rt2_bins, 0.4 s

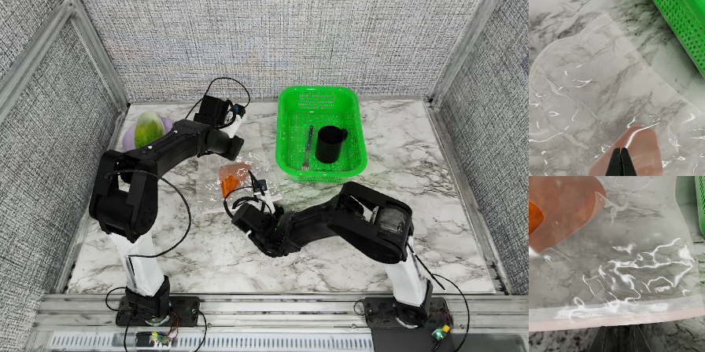R 290 49 13, 79 13 -60, 18 -98 3, 15. L 445 134 109, 49 -28 -82, -51 -86 -1, 0. Camera -174 17 863, 56 3 -83, 1 -100 -3

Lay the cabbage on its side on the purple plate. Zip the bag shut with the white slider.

0 127 134 135 133 126 134 255 128 128 128 128 128 128 254
